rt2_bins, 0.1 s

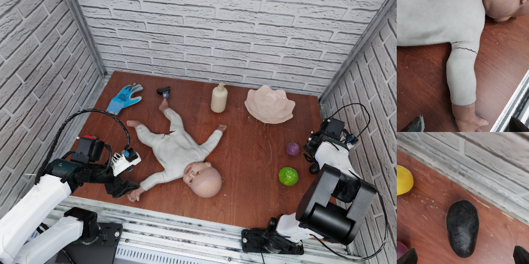R 274 -517 108, 23 -53 -82, -91 -41 1, 83. L 167 180 117, 24 -58 -78, -85 -51 11, 73. Camera -118 -47 846, 56 1 -83, 4 -100 2

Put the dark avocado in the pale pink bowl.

0 131 124 122 127 128 126 17 128 128 128 128 128 128 48
